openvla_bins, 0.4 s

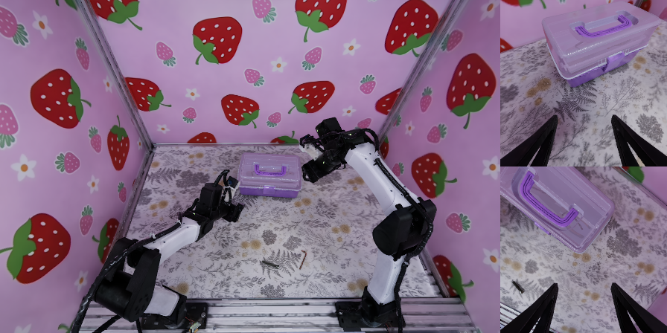R 228 23 852, -17 37 91, 83 -44 33, 74. L -61 132 897, 43 -12 90, 84 41 -34, 75. Camera 880, -1 -64 -77

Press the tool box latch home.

done
